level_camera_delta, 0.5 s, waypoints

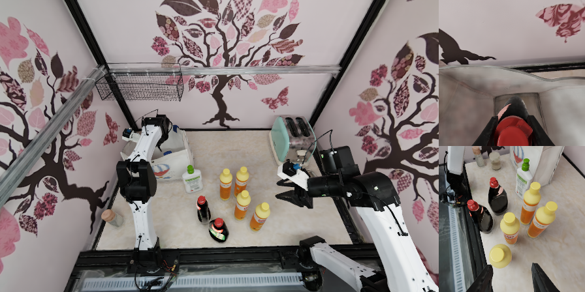R 200 533 262, -72 65 23, 31 1 95, 44. L -383 664 524, -76 65 2, 5 3 100, 29. Camera 856, 0 76 64, 100 0 0

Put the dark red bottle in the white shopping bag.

R500501501499499500501 L500498502500500499471
